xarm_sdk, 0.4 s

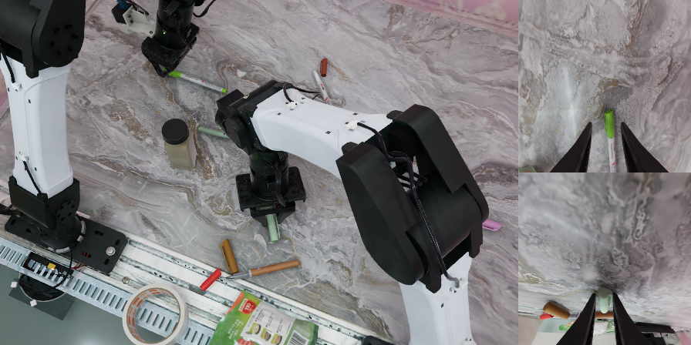R 153 -5 14, -22 -14 -96, 52 -85 0, 22. L 370 303 32, -4 28 -96, 100 -7 -6, 36. Camera -84 -78 703, 40 16 -90, 38 -93 0
right.set_servo_cartesian([152.8, -4.8, 13.5, 180.0, 15.3, 31.6])
right.set_gripper_position(204)
left.set_servo_cartesian([369.7, 302.7, 31.5, -176.3, -16.1, 85.1])
left.set_gripper_position(338)

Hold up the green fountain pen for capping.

right.set_servo_cartesian([153.0, -5.5, 13.5, 180.0, 15.5, 31.4])
right.set_gripper_position(0)
left.set_servo_cartesian([348.4, 263.5, 70.1, -167.5, -10.0, 43.5])
left.set_gripper_position(343)
